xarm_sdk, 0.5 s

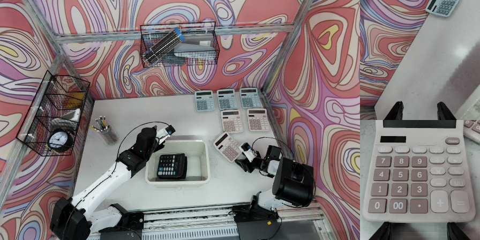R 269 -304 14, 59 49 -64, 64 -77 0, 55. L 336 116 233, 84 -24 -48, -53 -52 -67, 35. Camera -128 24 997, 56 -2 -83, -6 -100 -2
right.set_servo_cartesian([268.8, -304.4, 13.6, 179.8, -49.9, 39.7])
right.set_gripper_position(488)
left.set_servo_cartesian([336.4, 115.9, 232.8, -125.8, -34.4, -83.4])
left.set_gripper_position(313)

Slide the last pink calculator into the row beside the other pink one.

right.set_servo_cartesian([299.3, -284.3, 24.0, 176.6, -54.9, 38.8])
right.set_gripper_position(499)
left.set_gripper_position(322)
